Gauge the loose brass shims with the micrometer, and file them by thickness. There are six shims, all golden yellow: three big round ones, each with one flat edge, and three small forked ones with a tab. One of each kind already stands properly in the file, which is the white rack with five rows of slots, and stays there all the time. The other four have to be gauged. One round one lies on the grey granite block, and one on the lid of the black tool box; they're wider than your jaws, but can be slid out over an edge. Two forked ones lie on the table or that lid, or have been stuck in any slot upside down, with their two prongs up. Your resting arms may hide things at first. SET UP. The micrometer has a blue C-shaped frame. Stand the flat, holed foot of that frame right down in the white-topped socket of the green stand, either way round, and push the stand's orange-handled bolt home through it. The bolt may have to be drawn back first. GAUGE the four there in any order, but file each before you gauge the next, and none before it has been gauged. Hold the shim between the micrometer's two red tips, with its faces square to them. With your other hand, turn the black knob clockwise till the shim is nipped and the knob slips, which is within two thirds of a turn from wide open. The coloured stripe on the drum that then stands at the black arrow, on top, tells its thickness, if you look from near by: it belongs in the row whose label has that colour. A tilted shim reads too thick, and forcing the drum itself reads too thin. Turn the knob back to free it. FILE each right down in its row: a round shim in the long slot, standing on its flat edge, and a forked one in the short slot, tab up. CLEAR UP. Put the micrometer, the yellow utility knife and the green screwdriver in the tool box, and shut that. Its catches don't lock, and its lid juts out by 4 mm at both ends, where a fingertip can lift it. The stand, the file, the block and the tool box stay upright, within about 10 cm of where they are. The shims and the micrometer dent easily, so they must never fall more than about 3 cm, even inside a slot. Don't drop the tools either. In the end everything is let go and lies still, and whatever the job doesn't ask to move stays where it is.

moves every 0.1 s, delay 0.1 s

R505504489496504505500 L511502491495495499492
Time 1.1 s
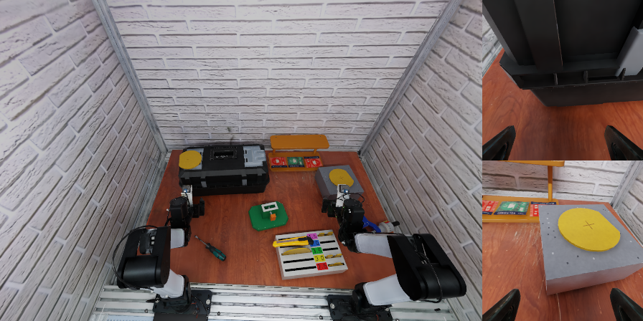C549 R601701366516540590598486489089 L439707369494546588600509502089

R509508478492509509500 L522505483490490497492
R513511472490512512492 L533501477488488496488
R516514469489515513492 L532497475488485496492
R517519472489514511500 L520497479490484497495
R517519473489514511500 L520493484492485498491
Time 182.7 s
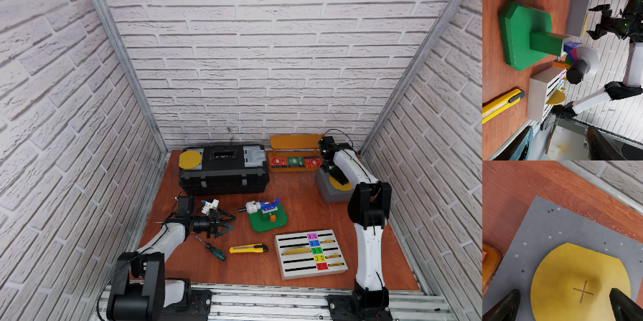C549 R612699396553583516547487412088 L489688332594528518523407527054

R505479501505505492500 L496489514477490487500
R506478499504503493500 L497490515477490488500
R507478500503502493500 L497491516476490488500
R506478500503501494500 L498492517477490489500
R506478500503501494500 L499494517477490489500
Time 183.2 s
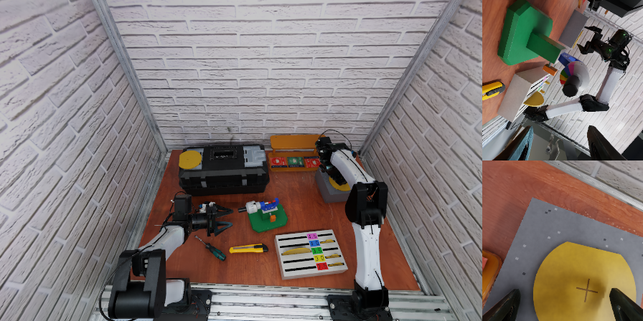C549 R612699396556582516543489410088 L488686337595522523506417555054

R505482500502500495500 L500496516478491490500
R503485499502500496500 L502498515481492492500
R501488500 L502498514485494494500
R500490500 L503501511488495496500
R500491500 L503504509490496498500
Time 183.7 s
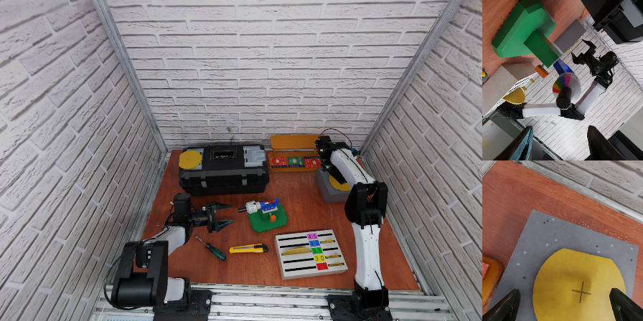C549 R613697396560579516542487410088 L488686341595519526494431572054

R500492500 L504506507491497498500
R500492501 L505507505493498499500
R500494501 L505505504495498500500
R500497501 L504502503
L503500503
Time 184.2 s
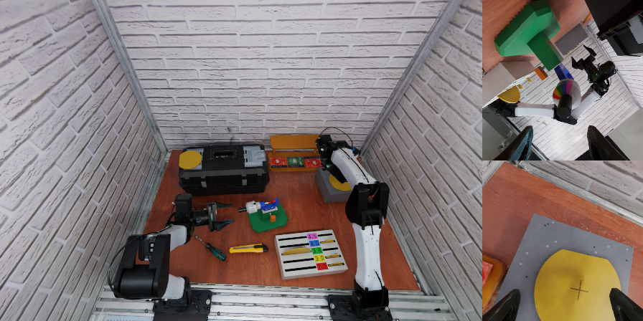C549 R613694396560578518542488410088 L488688343595519526491439579054

R500502501 L502500503
R500502501 L502500503
R500502501 L502500503
L502500502
L501500502
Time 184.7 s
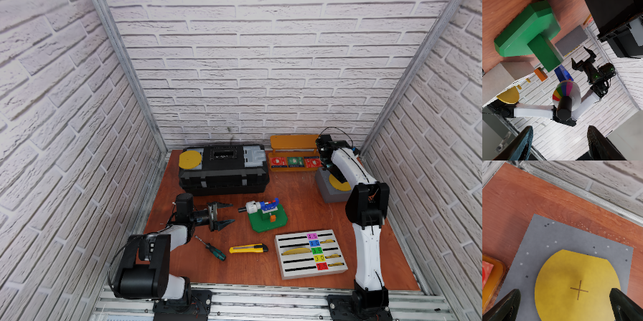C549 R613694396560578518542488410088 L489688343594520527490439579054

R500502500
R500502500
R500502499
R500502499
R500502500
R500502499
R499502499
R499502499
R499502499
R500502499
R500502499
R500502499
R499502499
R500502499
R500502499
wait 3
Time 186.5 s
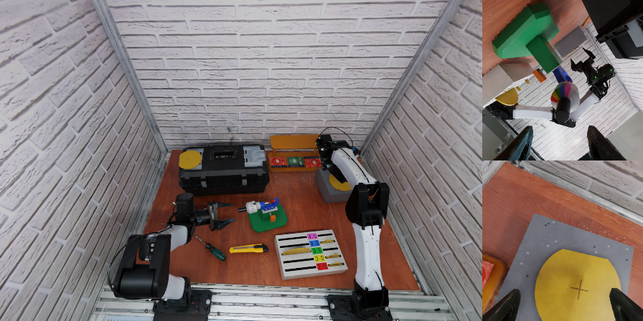C549 R613694396559578518542488410088 L489688343594520528490439579054

hold
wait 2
R498506499
R497510499
R496511499
R496506503
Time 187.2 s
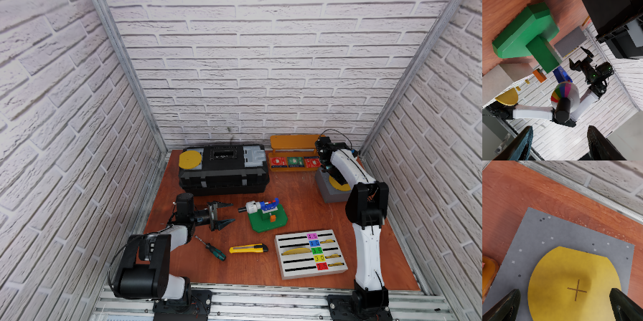C549 R613698394560579515542485410088 L489688343594520528490439579054

R496504505503500500500
R496503505504500500500
R496503504503500500500
R496505504
R496507504
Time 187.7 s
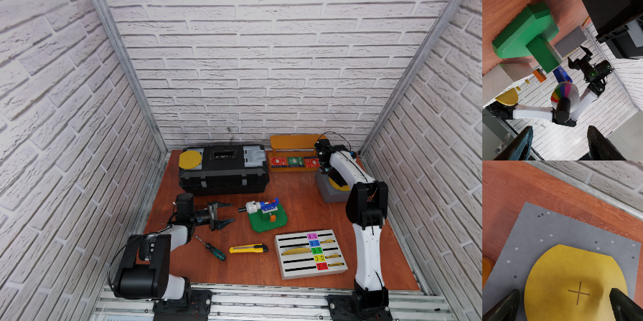C549 R613700394560579515542486410088 L489688343594520528490439579054

R496507504
R496507504
R496507504
R496507504
R496507504
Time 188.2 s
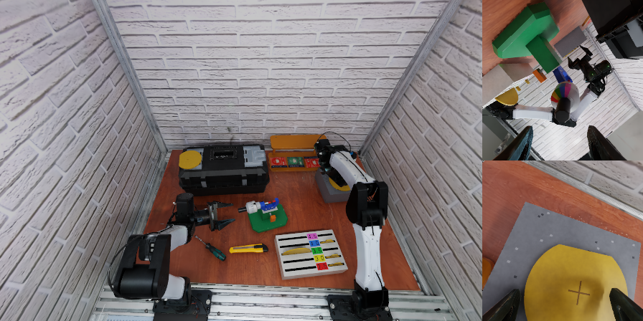C549 R613700394560578516541486410088 L489688343594520528490439579054

R496507504
R497507503
R497506502
R498506501
R498506501
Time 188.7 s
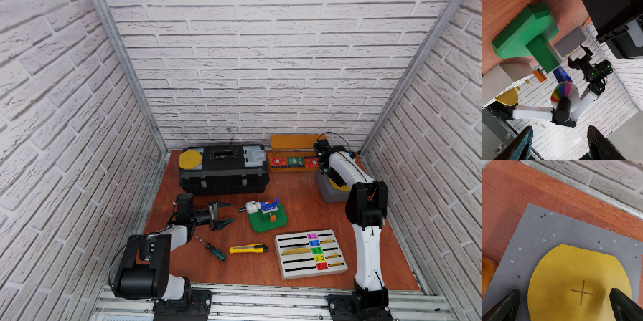C549 R613700395561577517541488410088 L489688343594520528490439579054

R498506500
R498506500
R500506496
R502506492
R504505489
R505504486
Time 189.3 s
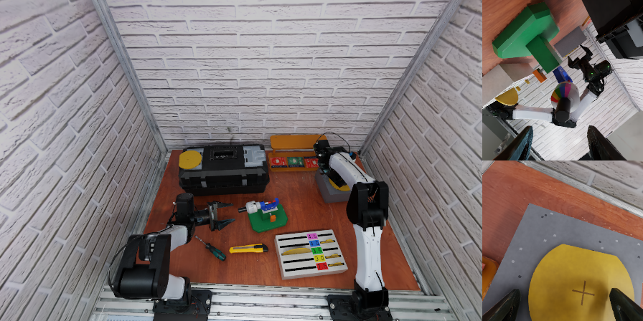C549 R613700395561577520541491409088 L489688343594520527490439579054

R507503483496500501500
R507503480495499501500
R508502477493499501500
R509501474492499501500
R510501474491499500500
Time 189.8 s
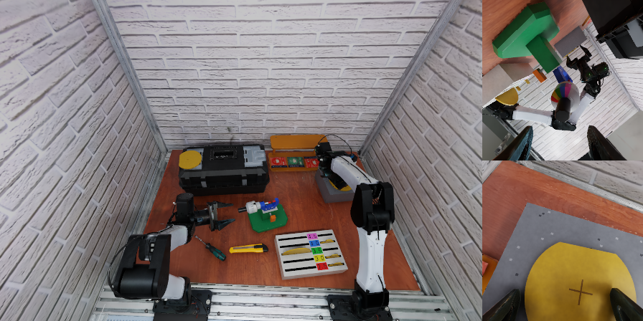C549 R613701393559577524542496409088 L489688343594520527490439579054

R511500474491500500500
R512500475491501500500
R514500474491501499500
R515500472491502499500
R515500472491502499500
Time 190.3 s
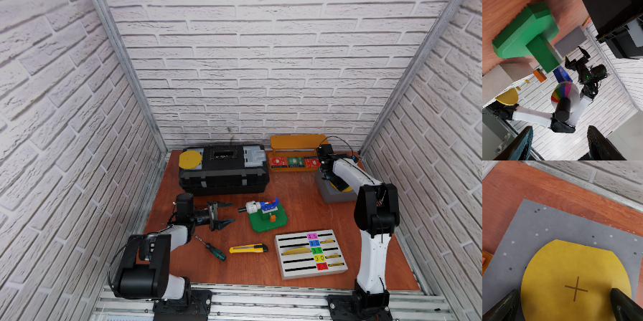C549 R613701391558577526545496411089 L489688343594520527490439579054

R516500474490503499500
R515500476490503499500
R515500477490503498500
R515500477490503498500
R515500477490503498500
R515500477490503498500
R514500478491503498500
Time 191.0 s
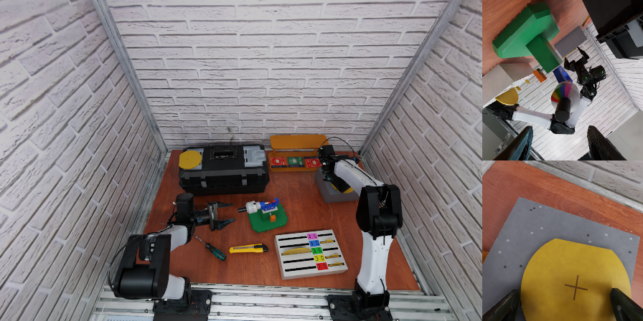C549 R614701389557578525544496410089 L489688343594520527490439579054

R512500480491502498500
R507500484493501498500
R503500489494500498500
R501501492495500498500
R501501493496499498500
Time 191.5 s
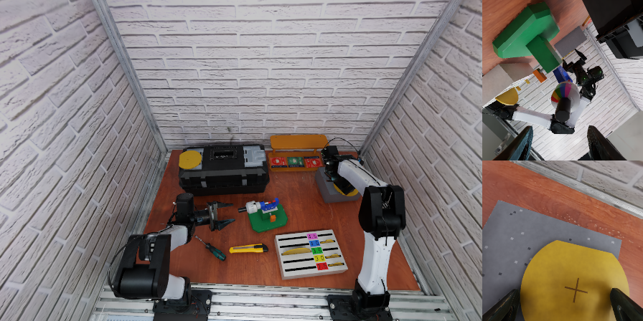C549 R616700386558579521542493410089 L489688343594520527490439579054

R501501493496499498500
R500501494496499498500
R500501495497499498500
R500501497
R499502497
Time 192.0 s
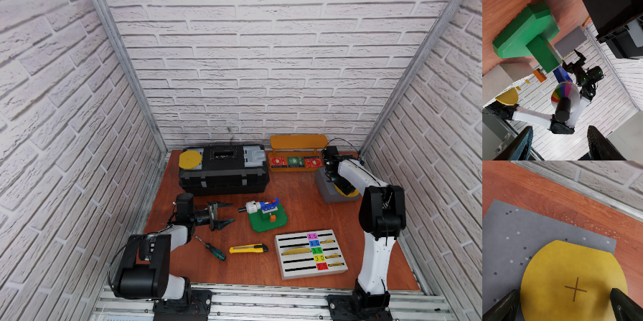C549 R617700385559579519542491410089 L489688343594520527490439579054

R499502498
R499502499
R499502499
R500502497
R501502494
R502502493
R502502494
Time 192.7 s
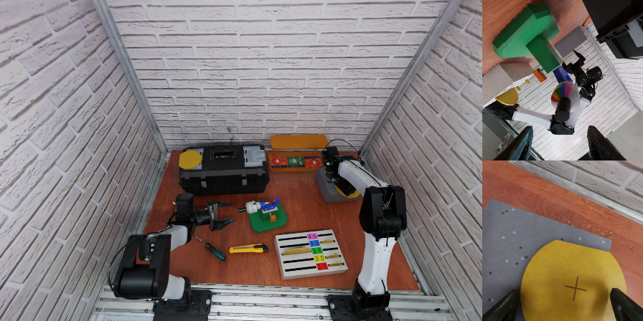C549 R617700383560578518542489410089 L489688343594520527490439579054

R501502497
R501502498
R500503500
R500503501
R500503502
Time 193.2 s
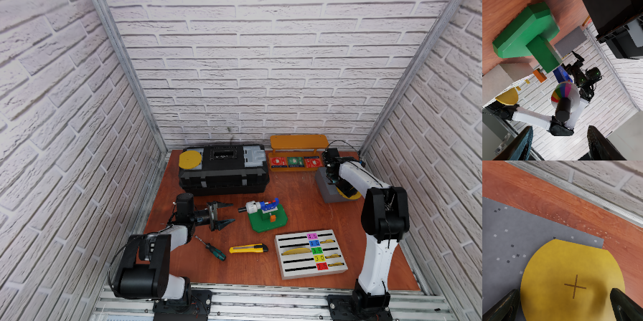C549 R618700382560578518542488410089 L489688343594520527490439579054

R500503502
R500503502
R500503502
R500503502
R500503502
R499500503
R498496504500500500500
R498491505
R497485506
R497480512503500501500
R496477518506500501500
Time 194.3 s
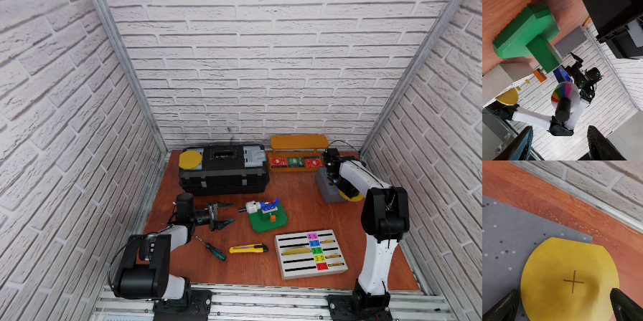C549 R618698378561578512542481411089 L489688343594520527490439579054

R495474522512500503500
R494472526517499505500
R493476527524498510490
R491476529531497515490
R489475528536496519488
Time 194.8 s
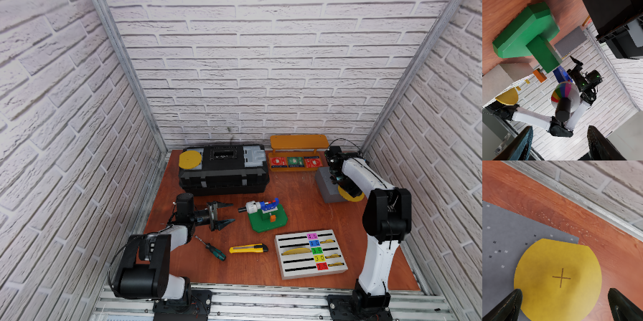C549 R619695375559580510542480412082 L489689343594520527490439579054

R487473532540495521493
R488473532542495522490
R489473529543494522493
R490471528544494522490
R490467530544493521493
